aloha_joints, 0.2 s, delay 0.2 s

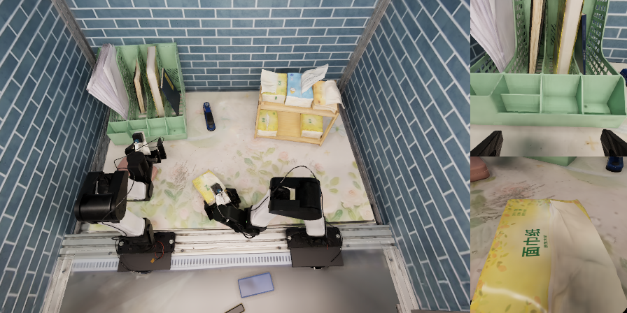R joints 81 111 33 39 41 26, 169 56 19, 74 48 -47, 55 -84 2, 92. L joints 0 87 13 62 -6 -2, 368 324 118, 97 10 -21, 11 -99 2, 93. Camera -197 8 966, 50 -3 -86, -4 -100 2
[-0.002, 1.522, 0.230, 1.087, -0.097, -0.032, 1.00, 1.422, 1.933, 0.585, 0.680, 0.722, 0.457, 0.99]

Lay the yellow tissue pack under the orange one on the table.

[-0.002, 1.522, 0.230, 1.087, -0.097, -0.032, 1.00, 1.426, 1.481, 0.573, 0.189, 0.818, 0.555, 1.00]
